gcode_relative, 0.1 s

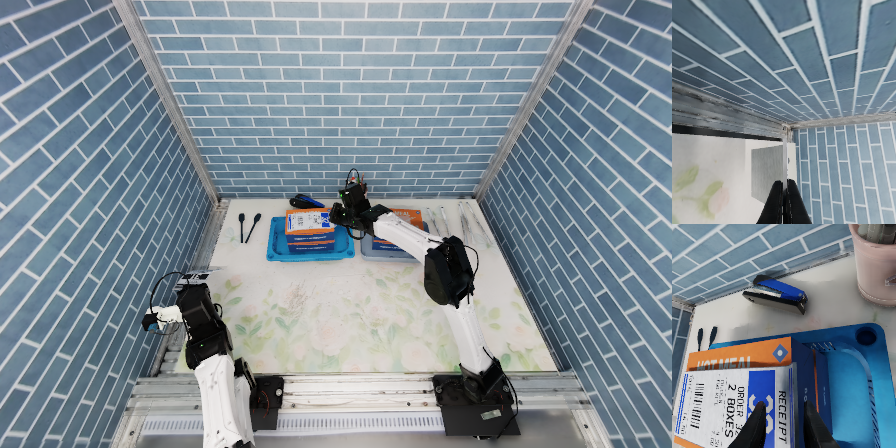R 521 58 152, 64 41 -65, 6 -87 -49, 26. L 226 467 184, 71 64 -30, 40 -2 92, 1. Camera -131 69 876, 64 -1 -76, -1 -100 1

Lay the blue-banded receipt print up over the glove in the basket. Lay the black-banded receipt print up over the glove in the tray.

T1 G91 G1 X1.3 Y-4.6 Z5.5
T2 G91 G1 X0.0 Y0.0 Z0.0 A0.0 B0.0 C0.0 S0.0
